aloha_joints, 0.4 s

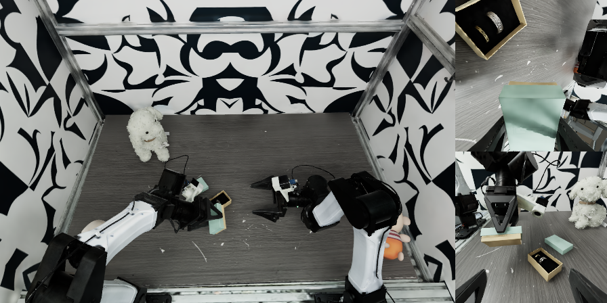R joints 18 119 34 86 -72 2, 289 -45 111, 0 100 -1, 100 0 -1, 90. L joints -21 79 41 -21 44 -41, 228 88 96, 6 -77 -64, 9 -64 77, 50. Camera -104 56 876, 60 -1 -80, -1 -100 1
[-0.368, 1.383, 0.714, -0.374, 0.760, -0.713, 0.55, 0.309, 2.076, 0.595, 1.494, -1.257, 0.036, 0.99]

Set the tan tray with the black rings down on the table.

[-0.455, 1.271, 0.756, -0.683, 0.467, -0.744, 0.52, 0.422, 1.951, 0.583, 1.083, -1.190, -0.247, 1.00]
